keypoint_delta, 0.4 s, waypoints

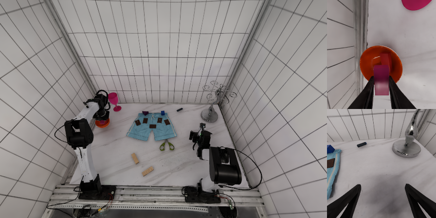R 253 813 502, 7 45 89, 100 3 -9, 93. L -485 790 606, -29 94 18, 95 27 14, 28. Camera 880, 0 74 67, 100 1 0

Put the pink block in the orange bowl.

R500500500 L479493505462488499516502503
